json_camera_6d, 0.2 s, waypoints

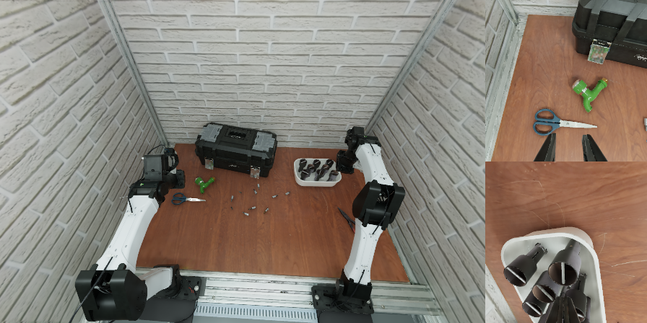R 457 36 924, 6 43 90, -26 88 -40, 4. L -263 58 785, -1 -10 99, 100 -1 1, 21. Camera 870, -1 -64 -77
{"right": {"position": [0.457, 0.036, 0.924], "rotation": [0.963, 0.211, -0.167, -0.262, 0.878, -0.400], "gripper": 0.004}, "left": {"position": [-0.263, 0.058, 0.785], "rotation": [-0.009, -0.995, -0.100, 1.000, -0.010, 0.007], "gripper": 0.021}}

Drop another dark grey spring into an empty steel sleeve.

{"right": {"position": [0.456, 0.040, 0.942], "rotation": [0.965, 0.209, -0.155, -0.254, 0.891, -0.376], "gripper": 0.000}, "left": {"position": [-0.263, 0.058, 0.785], "rotation": [-0.009, -0.995, -0.101, 1.000, -0.009, 0.007], "gripper": 0.021}}
